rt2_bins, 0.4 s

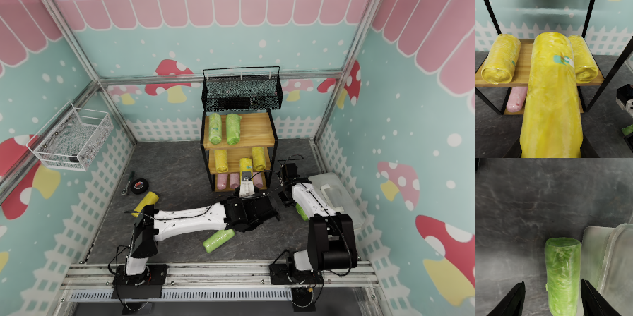R 293 -334 81, 30 -26 -92, 32 -88 35, 58. L 261 -119 232, 92 -1 -39, 0 -100 4, 39. Camera -143 -94 893, 64 1 -77, 0 -100 -2

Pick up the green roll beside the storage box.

0 132 126 130 125 133 128 93 133 123 135 128 125 129 255
